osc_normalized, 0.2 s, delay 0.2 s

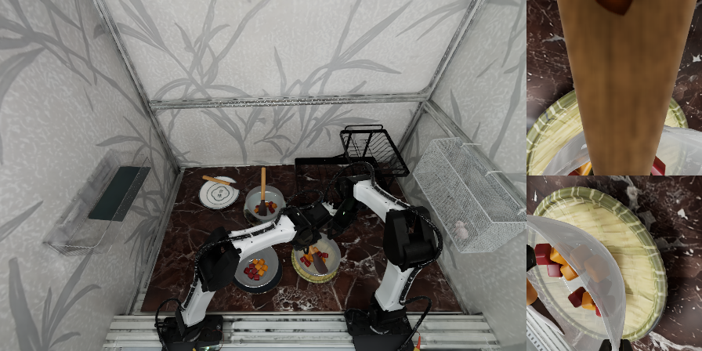R 267 -197 96, -29 37 -88, 57 -67 -47, 5. L 254 -104 94, 26 -23 -94, 30 -90 30, 17. Camera -132 36 904, 67 1 -75, -3 -100 -4

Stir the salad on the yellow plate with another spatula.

[0.000, 0.000, 0.000, 0.000, 0.000, 0.000, 0.97, 0.004, -0.002, 0.001, 0.000, 0.000, 0.000, 0.37]
